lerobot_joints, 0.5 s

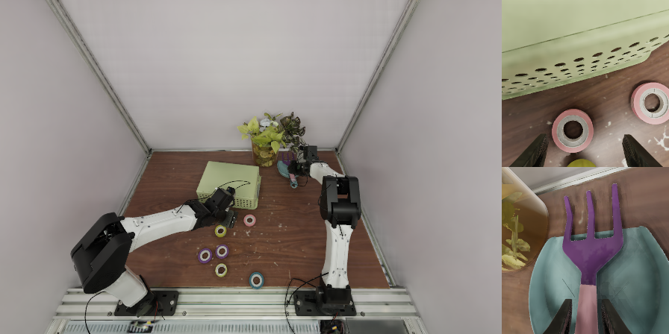R joints -2 132 98 -17 -16 11, 586 -275 31, 60 26 -76, -1 -94 -33, 28. L joints -44 99 59 -23 -9 -18, 308 48 54, 44 -21 -87, -41 -91 1, 72. Camera -53 -65 796, 65 1 -76, 0 -100 -1
{"right_j1.pos": -2.2, "right_j2.pos": 132.2, "right_j3.pos": 97.6, "right_j4.pos": -17.0, "right_j5.pos": -16.0, "right_j6.pos": 11.0, "right_grip.pos": 28, "left_j1.pos": -44.3, "left_j2.pos": 98.6, "left_j3.pos": 59.1, "left_j4.pos": -22.6, "left_j5.pos": -8.9, "left_j6.pos": -17.9, "left_grip.pos": 74}

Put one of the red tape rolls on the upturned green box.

{"right_j1.pos": -2.2, "right_j2.pos": 132.2, "right_j3.pos": 97.6, "right_j4.pos": -17.0, "right_j5.pos": -16.0, "right_j6.pos": 11.0, "right_grip.pos": 29, "left_j1.pos": -44.7, "left_j2.pos": 96.0, "left_j3.pos": 56.7, "left_j4.pos": -23.8, "left_j5.pos": -14.0, "left_j6.pos": -26.2, "left_grip.pos": 73}
